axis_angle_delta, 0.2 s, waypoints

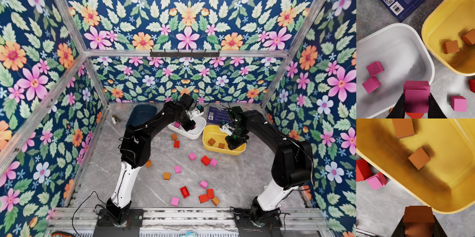R 309 -237 118, 6 0 -100, 53 -85 3, 31. L 432 -23 132, 27 -40 -88, -85 -52 -2, 31. Camera -152 50 875, 65 0 -76, 0 -100 0

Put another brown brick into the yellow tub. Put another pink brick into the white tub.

right position: 3.9 -1.3 -1.5; rotation: 0.21 -0.74 0.64 2.4; gripper: 0.0
left position: 3.3 -0.2 -1.1; rotation: -0.10 -0.02 0.99 9.6; gripper: 0.0
